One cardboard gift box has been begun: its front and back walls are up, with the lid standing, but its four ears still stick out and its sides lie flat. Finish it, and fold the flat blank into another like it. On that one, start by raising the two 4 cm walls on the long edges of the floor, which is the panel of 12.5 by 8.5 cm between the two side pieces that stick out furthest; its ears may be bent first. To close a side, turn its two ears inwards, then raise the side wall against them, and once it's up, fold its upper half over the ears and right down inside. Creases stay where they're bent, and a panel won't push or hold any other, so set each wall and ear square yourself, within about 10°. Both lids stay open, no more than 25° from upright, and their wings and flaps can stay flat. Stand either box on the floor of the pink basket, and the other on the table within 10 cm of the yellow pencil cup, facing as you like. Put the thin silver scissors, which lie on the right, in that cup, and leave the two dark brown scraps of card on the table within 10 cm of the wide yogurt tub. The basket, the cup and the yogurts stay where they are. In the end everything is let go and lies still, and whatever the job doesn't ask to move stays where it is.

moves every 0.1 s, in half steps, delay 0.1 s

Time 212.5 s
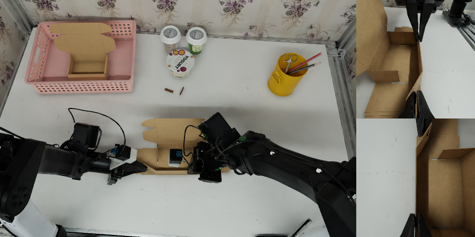C564 R508703309448586499500502600001 L478704311594534494495496400000

L534504534505492505500
L522502534507490505500
L510500531508490503500
L505500526508492503500
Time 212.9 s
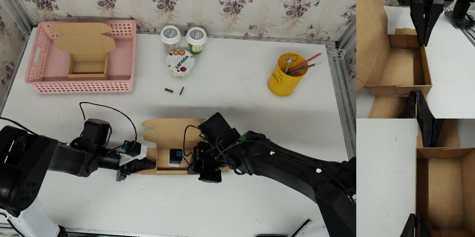C564 R508703309448586499500502600001 L483705313594535493495495400000

L484500520506492503500
L466500516507494505500
L444498519508494517500
L436492520509498525500
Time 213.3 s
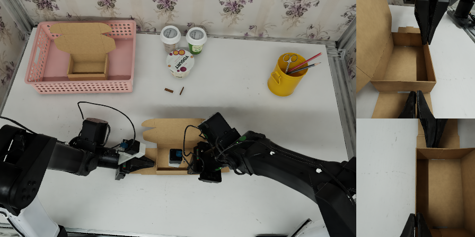C564 R508703309448586499500502600001 L480706315593537496498493400000

L441488513510502529500
L456494501507502527500
L459508491503502528530
L461512491501502526530
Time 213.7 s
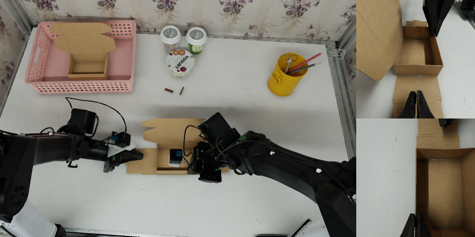C564 R508703309448586499500502600001 L474703318590544497498497400006

L460506503505500524518
L465500510507500521500
L468500506507500521500
L472500505506500519500
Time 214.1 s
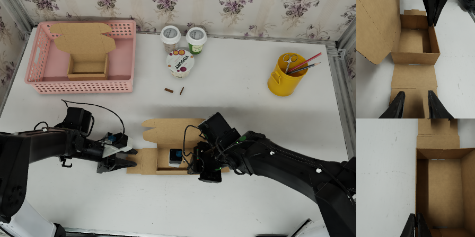C564 R508703309448586499500502600001 L469704318586551496498495400030

L476498505508500517500
L477498507508500517540
L475496507508500519540
L479496509510500515539
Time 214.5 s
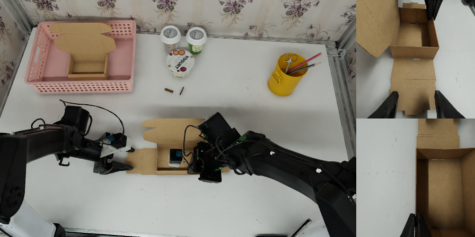C564 R508703309448586499500502600001 L467704318583555495498494400059

L483496508510500513518
L487498506507500511510
L489496507507498509500
L491496509509498507500
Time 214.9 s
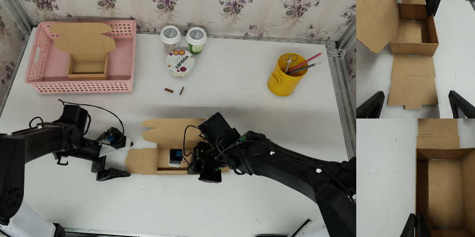C564 R508703309448586499500501600001 L466704318582558494497494400087

L491496509509498507500
L493496509509498507500
L495500505505498505500
L496502502
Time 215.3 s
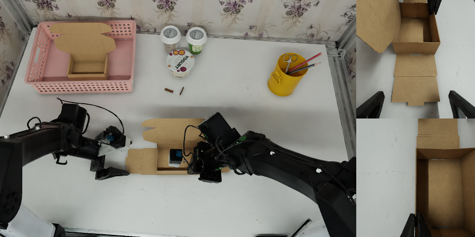C564 R508703309448586499500501600001 L465704319580560497498498400087

hold
hold
hold
hold
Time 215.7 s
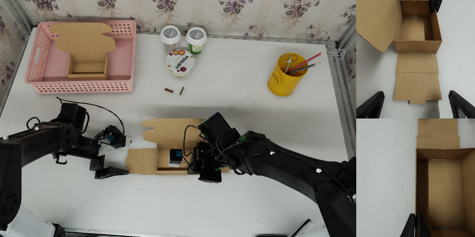C564 R508703309448586499500501600001 L464704319579561498498499400087

hold
hold
L501510494
L503518492
L505522491
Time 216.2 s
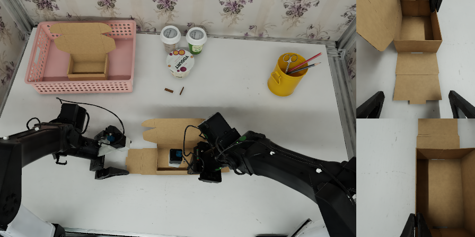C564 R508703309448586499500501600001 L464704319579561498498499400087

L505522493
L506524497
L504526500
L504530500
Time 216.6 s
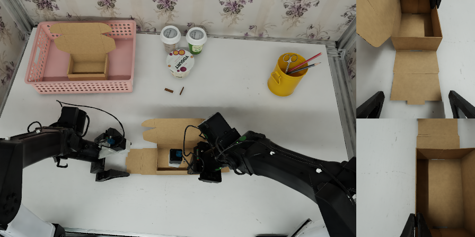C564 R508703309448586499500501600001 L464706318579561499499500400087

L504526498
L504520498
L503514496
L503512496
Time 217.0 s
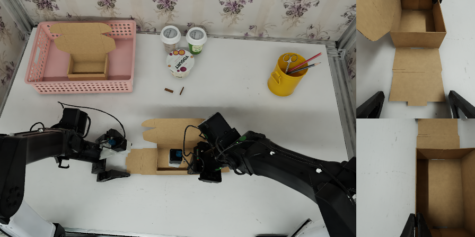C564 R508703309448586499500501600001 L464708319579561500499500400087

L503512494
L503512494
L503510494
L503506496
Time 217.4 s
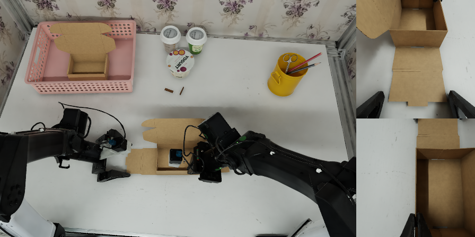C564 R508703309448586499500501600001 L464709319579561499499500400087

L503504496
L501504494
L499504494
L500504496
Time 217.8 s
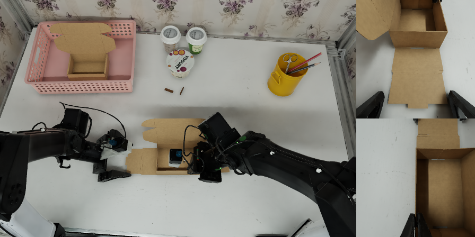C564 R508703309448586499500501600001 L465709319580560499499500400087

L500504496
L500504496
L500502498498500500495
L500500500498500500495
L500500498498500500491
L500500498498500502491
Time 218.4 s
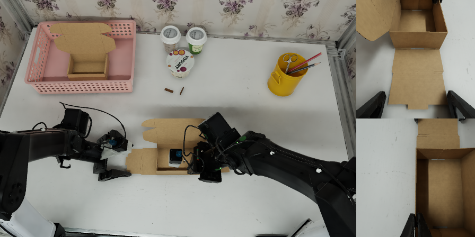C564 R508703309448586499500501600001 L465709319580560499499500400081

L500492500498500514491
L500482500499500524491
L504468500499498540495
L508456499500498548495
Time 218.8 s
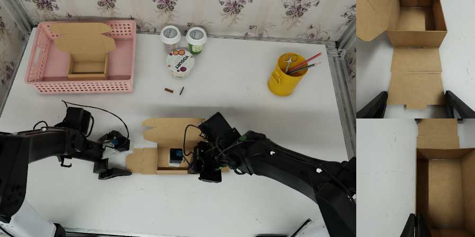C564 R508703309448585499501502600001 L465709319576565498498499400076

L514446498500498552495
L518440498498498553506
L522444499499498544500
L524446497498496536500
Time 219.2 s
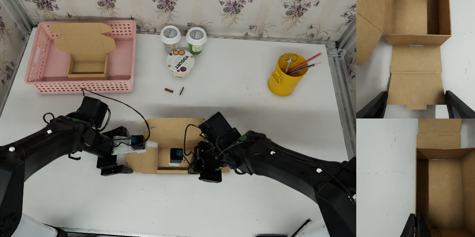C564 R508703309448586499501502600001 L467705319552585498498499400076

L520458498500496518500
L516464496
L514470496499498494500
L514470498499498490500
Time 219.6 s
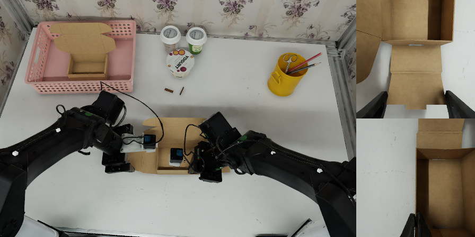C564 R508703309448586499501502600001 L468703319538593498498499400076

L514470498499498490500
L514470498501498490500
L514472498501498490500
L512478499501498490500
